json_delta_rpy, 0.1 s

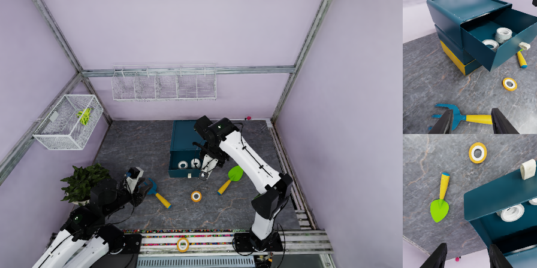R 269 -111 246, 13 4 -99, 43 90 9, 51. L 193 168 208, 69 -54 -48, -61 -79 1, 45. Camera -115 -65 899, 64 0 -77, -1 -100 -1

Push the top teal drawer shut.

{"right": {"position": {"x": -4.1, "y": -9.1, "z": -8.3}, "rotation": {"roll": -0.2, "pitch": 0.1, "yaw": -1.0}, "grip": 0.54}, "left": {"position": {"x": 1.1, "y": -2.9, "z": 0.0}, "rotation": {"roll": 0.0, "pitch": -0.4, "yaw": 1.5}, "grip": 0.50}}
